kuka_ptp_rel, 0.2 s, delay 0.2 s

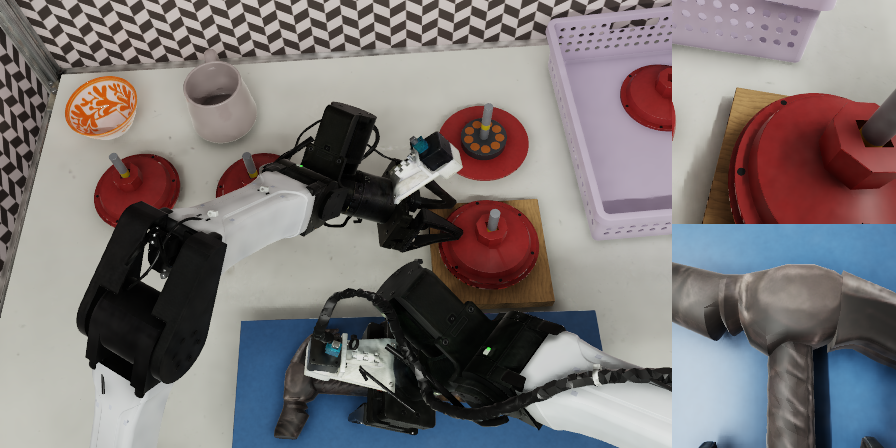R joints 53 93 56 -19 -22 -30, 186 49 92, 0 63 -78, 100 -1 -1, 60. L joints -27 131 90 -8 51 28, 417 -54 64, 0 -88 -47, -97 -12 22, 51. Camera -3 -6 847, 46 11 -88, 6 -99 -10

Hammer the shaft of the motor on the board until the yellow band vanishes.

R: PTP_REL {A1 -1.76, A2 -3.15, A3 1.59, A4 -3.19, A5 0.67, A6 1.08}
R: GRIP(60.4)
L: PTP_REL {A1 0.11, A2 -2.08, A3 1.70, A4 -3.86, A5 -0.19, A6 1.16}
L: GRIP(51.1)
